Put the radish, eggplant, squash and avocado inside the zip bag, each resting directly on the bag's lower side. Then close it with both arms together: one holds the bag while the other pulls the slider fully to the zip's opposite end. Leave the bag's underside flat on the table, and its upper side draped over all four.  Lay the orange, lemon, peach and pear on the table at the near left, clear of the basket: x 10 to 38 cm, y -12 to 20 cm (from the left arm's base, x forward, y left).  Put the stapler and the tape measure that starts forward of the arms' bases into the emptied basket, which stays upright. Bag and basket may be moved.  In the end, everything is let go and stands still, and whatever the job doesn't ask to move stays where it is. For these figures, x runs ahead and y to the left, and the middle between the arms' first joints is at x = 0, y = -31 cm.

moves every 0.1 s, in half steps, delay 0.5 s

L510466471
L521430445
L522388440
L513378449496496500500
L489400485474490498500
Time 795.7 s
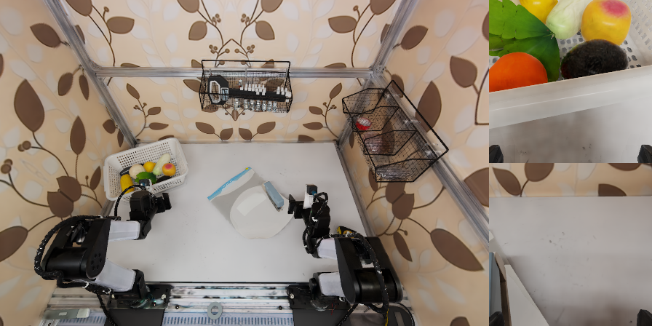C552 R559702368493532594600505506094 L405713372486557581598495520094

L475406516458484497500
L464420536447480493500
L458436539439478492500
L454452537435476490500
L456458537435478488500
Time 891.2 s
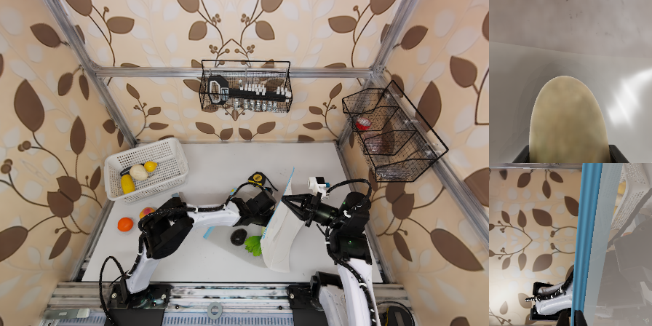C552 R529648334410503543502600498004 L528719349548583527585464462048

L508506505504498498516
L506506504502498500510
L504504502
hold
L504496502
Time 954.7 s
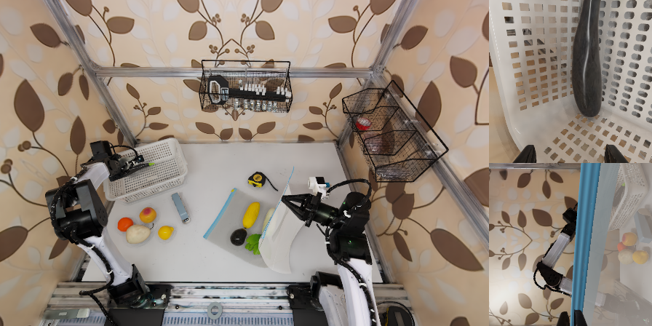C552 R529648334410503543502600498003 L361699401471576558535565432047

L498560530
L496546534
L496536538506498504500
L496534534504498504500
L496526530
L492518527
L491514523
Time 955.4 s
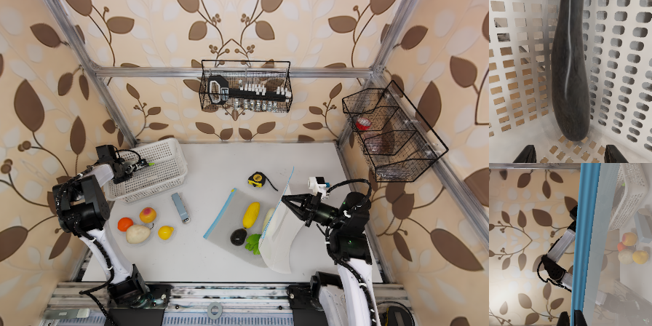C552 R529648334410503543502600498003 L360710404472578556536562430047

L495512516
L495514512
L495514512
L495514512
L497512510
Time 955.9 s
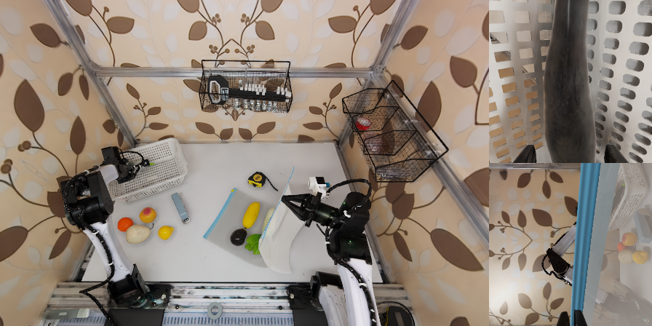C552 R529648334410503543502600498003 L358717410472577557535564431047

L496510506
L498508504
L498506504
L498504502
hold
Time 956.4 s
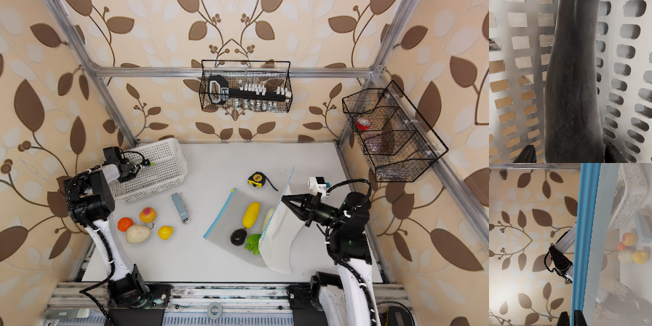C552 R529648334410503543502600498003 L357720412472577557535564431047

L500504502500496500495
L500504502500496500495
L500502500500496500492
L500502500500498500492
L502500500500498500492
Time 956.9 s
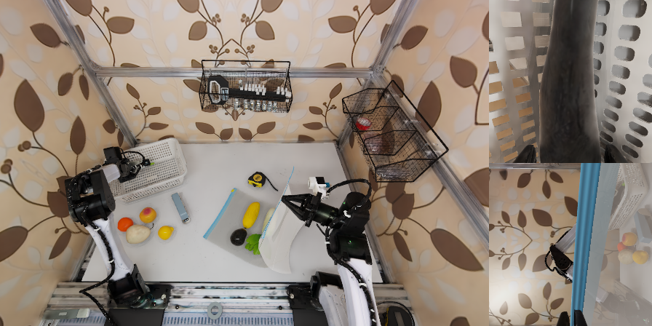C552 R529648334410503543502600498003 L357720413472577557535564431047

L502500500500500500492
L502500500500500500492
L502500500500500500492
L502500500500500500495
L500500500500500500495
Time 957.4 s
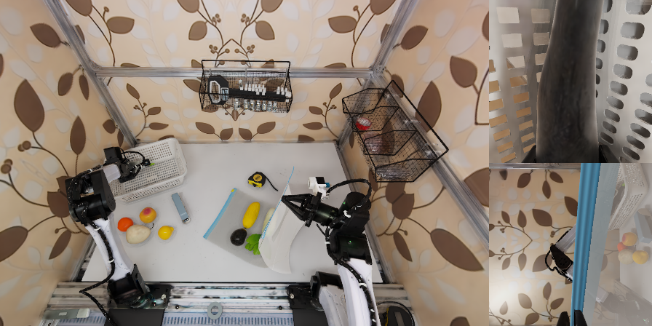C552 R529648334410503543502600498003 L357721413471577557535564432037

L500500500500500500506
hold
hold
hold
L502476498
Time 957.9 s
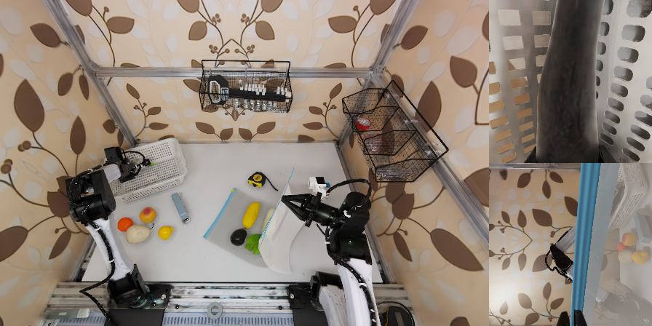C552 R529648334410503543502600498003 L357721413470577557535564432035

L502452498
L510414495
L518374493
L545354479502498498500
L568350468500494496500
L583386453496492492500
L587426444491490491500
L580456437487488489500
L553480443487488491500
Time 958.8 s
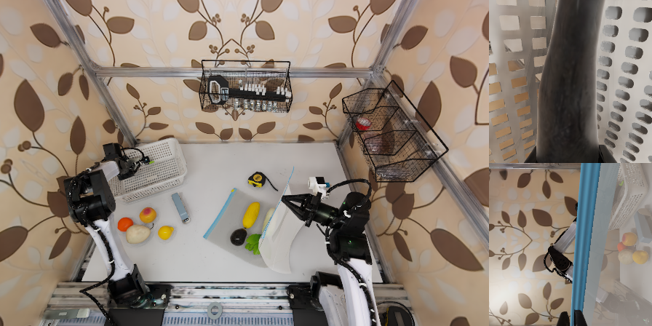C552 R529648334410503543502600498003 L358714413471578556536563431035

L550482439485486491500
L556478436488486493500
L568470432488484493500
L557470442490488495500
L555468442492488493500
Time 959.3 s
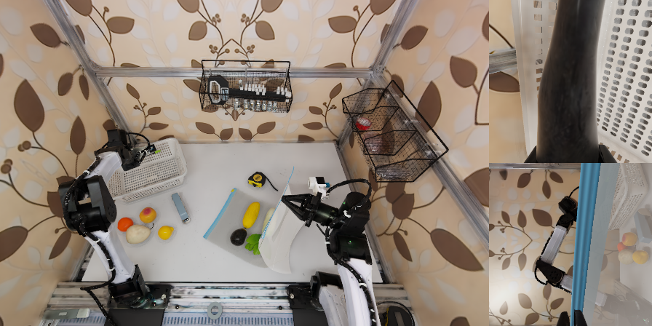C552 R529648334410503543502600498003 L375695410473578556539563433035

L552472439490486493500
L562468432488484493500
L548472441490488495500
L552470441490488495500
L550464439490486495500
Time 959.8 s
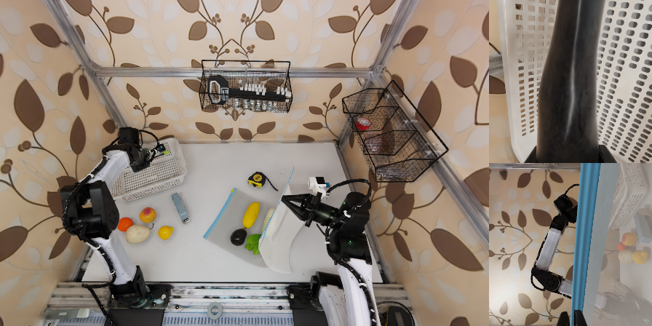C552 R529648334410503543502600498003 L389691403474582551545557432035

L558458436490484495500
L545456447494488496500
L549456447494488494500
L548460441492486495500
L558460436492484495500
